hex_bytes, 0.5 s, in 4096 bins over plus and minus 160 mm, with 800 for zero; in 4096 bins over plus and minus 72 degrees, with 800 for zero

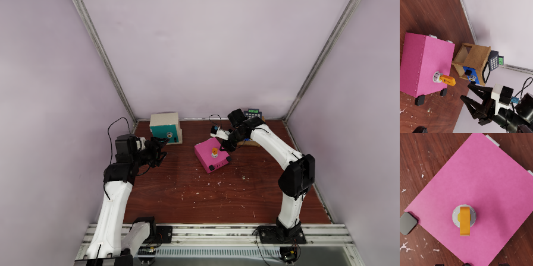R 108 691 490, -45 87 19, 36 -1 93, 38. L -162 577 403, 56 45 70, 26 -89 37, 69. Camera 873, -1 77 64, 100 2 0

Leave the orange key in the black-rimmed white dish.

8587FB9318008008009A280080080080080080044A
